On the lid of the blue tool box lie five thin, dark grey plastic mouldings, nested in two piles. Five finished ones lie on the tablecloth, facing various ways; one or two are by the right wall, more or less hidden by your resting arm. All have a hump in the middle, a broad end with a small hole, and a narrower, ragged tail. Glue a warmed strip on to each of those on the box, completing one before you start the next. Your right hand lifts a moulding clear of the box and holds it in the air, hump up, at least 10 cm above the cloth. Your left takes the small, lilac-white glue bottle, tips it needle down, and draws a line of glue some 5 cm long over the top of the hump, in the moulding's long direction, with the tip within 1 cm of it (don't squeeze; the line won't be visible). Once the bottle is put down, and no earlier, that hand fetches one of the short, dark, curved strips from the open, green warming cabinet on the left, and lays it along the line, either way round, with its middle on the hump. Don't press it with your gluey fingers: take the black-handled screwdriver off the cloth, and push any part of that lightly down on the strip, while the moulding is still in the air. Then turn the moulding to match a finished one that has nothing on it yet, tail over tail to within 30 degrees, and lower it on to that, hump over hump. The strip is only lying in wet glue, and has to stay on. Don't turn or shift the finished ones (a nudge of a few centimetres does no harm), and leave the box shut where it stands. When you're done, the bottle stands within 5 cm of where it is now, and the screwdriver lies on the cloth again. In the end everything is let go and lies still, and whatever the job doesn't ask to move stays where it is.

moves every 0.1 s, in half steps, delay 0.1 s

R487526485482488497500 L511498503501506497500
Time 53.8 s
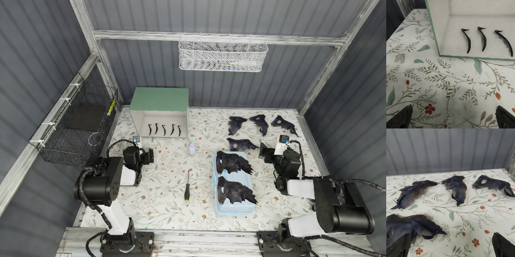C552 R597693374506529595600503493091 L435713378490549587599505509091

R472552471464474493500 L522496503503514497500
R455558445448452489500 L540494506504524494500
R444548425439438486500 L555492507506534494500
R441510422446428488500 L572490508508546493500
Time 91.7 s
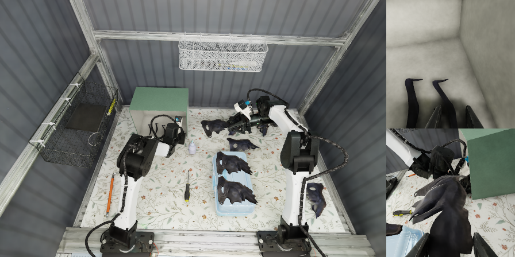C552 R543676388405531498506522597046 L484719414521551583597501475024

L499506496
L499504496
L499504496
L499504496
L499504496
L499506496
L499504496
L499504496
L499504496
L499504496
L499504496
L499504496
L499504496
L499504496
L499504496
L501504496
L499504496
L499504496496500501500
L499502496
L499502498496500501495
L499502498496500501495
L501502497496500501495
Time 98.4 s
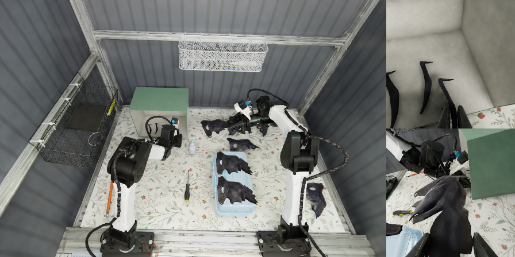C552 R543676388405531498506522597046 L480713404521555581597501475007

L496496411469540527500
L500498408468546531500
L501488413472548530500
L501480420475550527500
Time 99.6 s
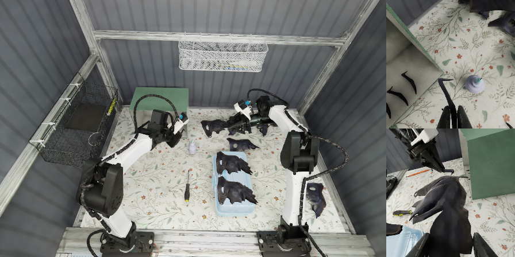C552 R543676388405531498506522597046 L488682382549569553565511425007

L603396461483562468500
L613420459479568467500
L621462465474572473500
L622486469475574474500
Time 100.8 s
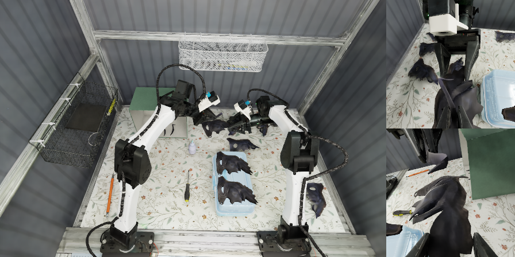C552 R543676388405531498506522597046 L527659386585551515515503401007

L513520494489508497500
L512522492489508497500
L512522492489508497500
L512522492489508497500
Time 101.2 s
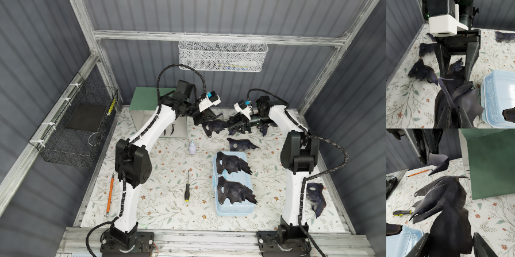C552 R543676388405531498506522597046 L527659387585551514515503401007

L510520493489508499500
L506514492492506501500
L504506492
L502500493
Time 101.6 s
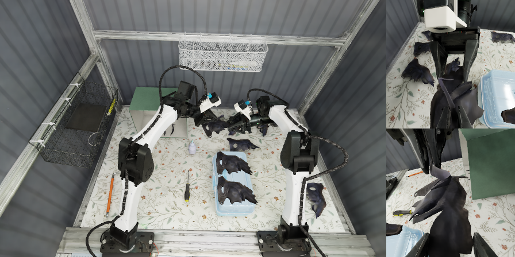C552 R543676388405531498506522597046 L528662386586551510512498401007

hold
hold
hold
hold
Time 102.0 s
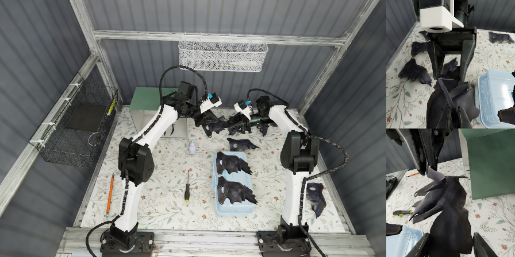C552 R543676388405531498506522597046 L529661385586551508511497401007

L507504508506500498500
L515506514507498496500
L519516515505498496500
L521526514
L514538510
L507542510
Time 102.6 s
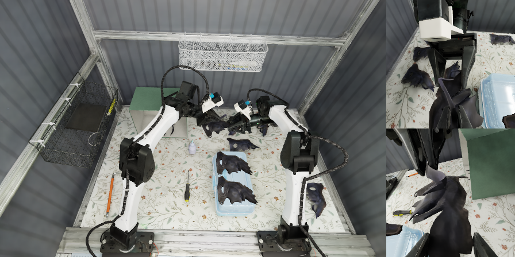C552 R543676388405531498506522597046 L531661386587548509510501401007

L502540508494496502500
L500534506494496502500
L499530504495496504500
L499526504495496504500
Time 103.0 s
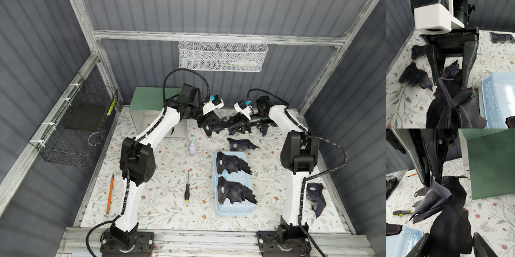C552 R543676388405531498506522597046 L532664386587549509510500400007

L499524504
L499522504
L499522504496496501514
L499522504496496501514
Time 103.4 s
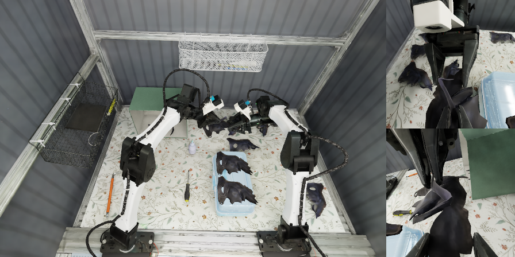C552 R543676388405531498506522597046 L532665386587549508510500400009

L499520504496496501509
L499508504
L500502506
L499502504
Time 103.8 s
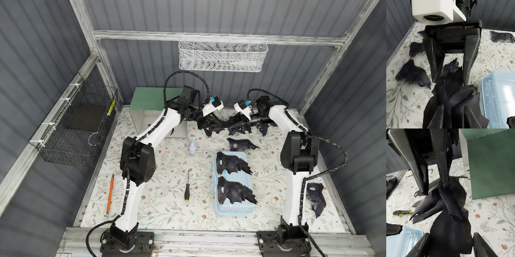C552 R543676388405531498506522597046 L532667386587549508511498401020

L499502503
hold
L490498495497500503500
L481490487493500504500
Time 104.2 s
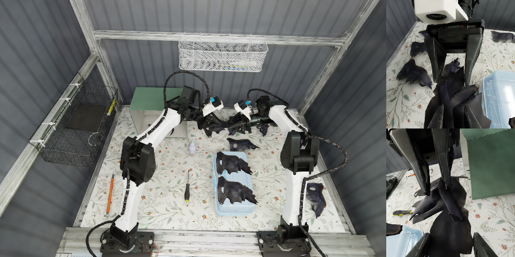C552 R543676388405531498506522597046 L532667387586549509512498401020

L472472486496498506500
L464454486499494504500
L450456482492474513500
L435458481485454524500
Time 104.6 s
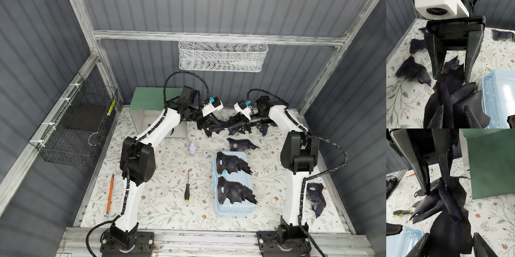C552 R544676388405531498506523597046 L531668386585552509513496401020

L421460463478434528500
L415462452476422531500
L412482430474414529500
L417496418473408528500
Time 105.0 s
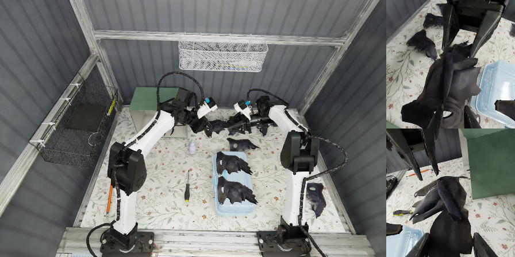C552 R544676388405531498506522597046 L520668381571566525543488410020

L419520411474404523530
L420532414479400519530
L424548415488398514516
L429554418499396511500
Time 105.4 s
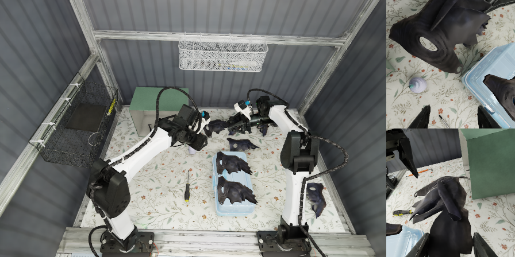C552 R544676388405531498506522597046 L511675362545581537577486437050

L439560415510402505500
L446560417520408502500
L451558421527420498500
L457556426532430494500
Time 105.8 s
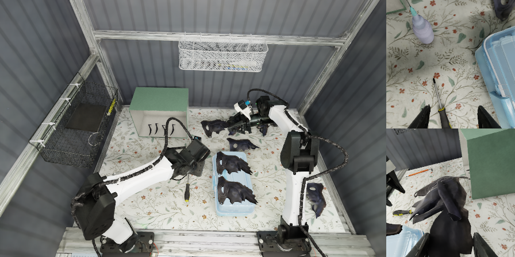C552 R544676388405531498506522597046 L504692342519586548595495471050

L460548435531446492500
L464542440531456492500
L468530454527468493500
L473524461522478497500
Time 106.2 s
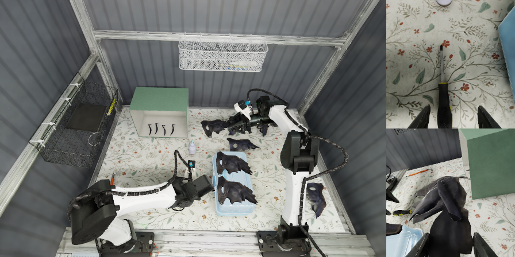C552 R544676388405531498506522597046 L499706326507581558599499489050

L476514476516484499500
L478510484511490503500
L480502496510492505500
L480496504508494506500
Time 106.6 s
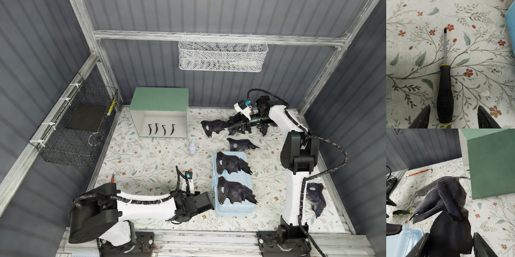C552 R544676388405531498506522597046 L498710319506579562600497493050

L480494509509494508500
L480494509507494508500
L478494509507496510500
L480496509507496510500
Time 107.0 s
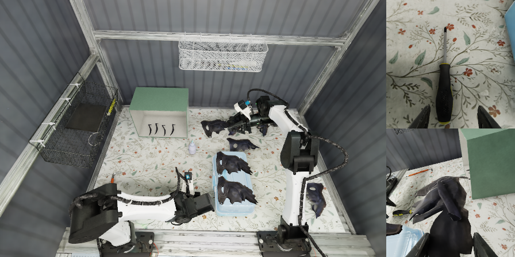C552 R544676388405531498506522597046 L498710319507578562600496494050

L479496507505498509500
L482498504502498508500
L488500502500498506500
L494500500
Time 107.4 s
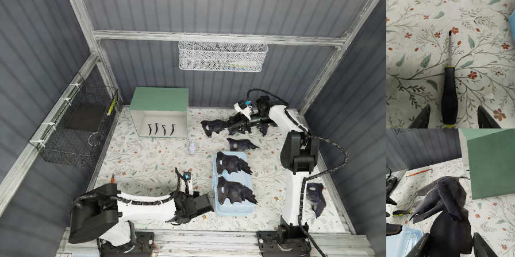C552 R543676388405531498506522597046 L496710320504576564600499495050

hold
hold
L504498501
L504498501
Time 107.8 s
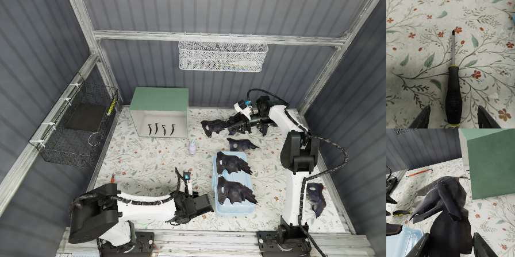C552 R543676388405531498506522597046 L495710320502577564600501496050

L504498501
L504498501
L504498501
L504498501
L504498501
L504498501
L504498499
L504498499
L504498499
L504498501
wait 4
R500500500500500500490 L510506505503502495500
L521510512505502488500
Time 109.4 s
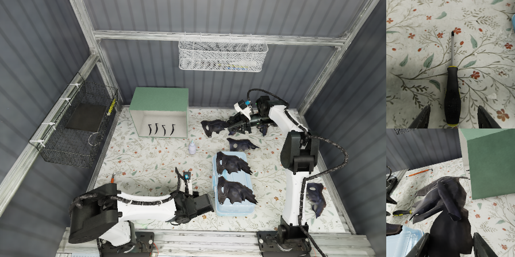C552 R543676388405531498506522597046 L496710320503576564600500496050

L521524519505500490500
L511538522502500493500
L493550519501500502500
L486552515499502504500
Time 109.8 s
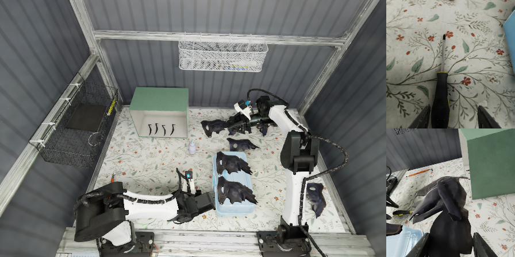C552 R543676388405531498506522597046 L499712323506575566600495497050

L483546507497504509500
L478540503495502510500
L481528500496504508500
L484522497496504508500
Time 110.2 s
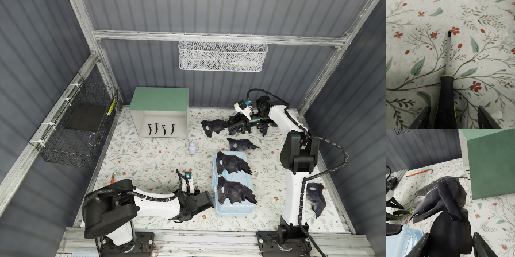C552 R543676388405531498506522597046 L498717325503575566600497498050

L486518496497504505492
L488516495497504505492
L488516495497502505485
L487516494496502506485
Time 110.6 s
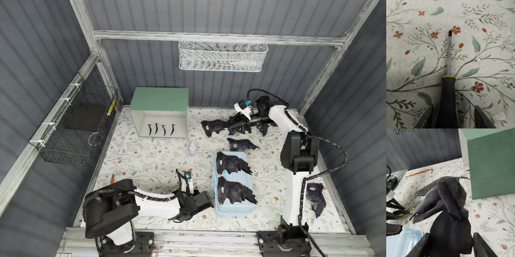C552 R543676388405531498506522597046 L497718325503575566600498497040

L488514495497502505485
L492508496497502503485
L497504497499502503485
L497504497498500501486
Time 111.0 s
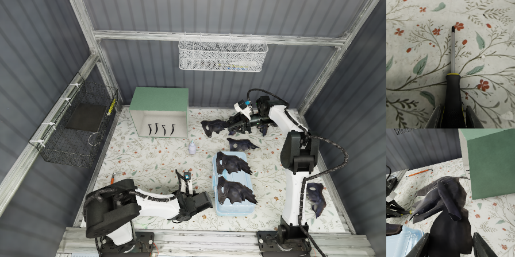C552 R543676388405531498506522597046 L496719325503576565600500497025

L497504497498500501492
L497504497498500501492
L488498495497500505492
L480492492495500510490
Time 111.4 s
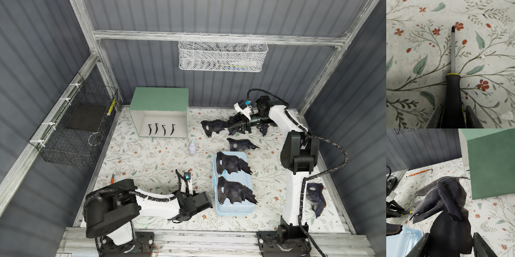C552 R543676388405531498506522597046 L496719325503576565600500496024

L483476493495500510490
L487460494496500508490
L500452500500500500490
L517448507503500491490
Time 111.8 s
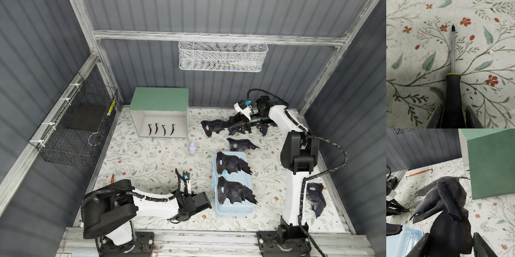C552 R543676388405531498506522597046 L493719323499578563600505496024

L523454512506498487490
L521462512505498490490
L518466511506498492490
L518468511506498492490
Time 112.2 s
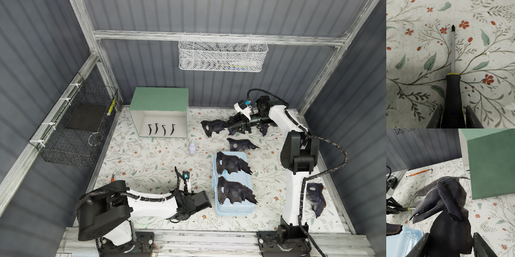C552 R543676388405531498506522597046 L494716323500578562600504496024

L518468511508498491490
L518468511508498491490
L516470510506498492490
L509478508504498494490
